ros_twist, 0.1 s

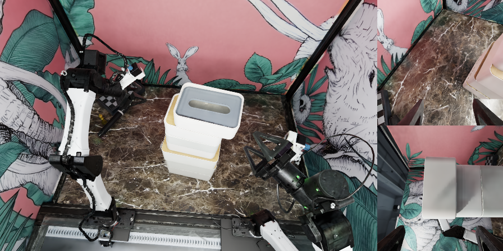R 157 -171 494, 72 69 2, 2 0 -100, 86. L 395 193 369, 35 -69 -64, -89 -46 1, 62. Camera -94 -4 988, 51 1 -86, 6 -100 3

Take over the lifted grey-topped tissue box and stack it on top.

right_twist: {linear: {x: -0.001, y: -0.002, z: -0.004}, angular: {x: 0.00, y: 0.00, z: 0.00}}
right_gripper: {position: 0.085}
left_twist: {linear: {x: 0.000, y: 0.000, z: 0.000}, angular: {x: 0.00, y: 0.00, z: 0.00}}
left_gripper: {position: 0.062}
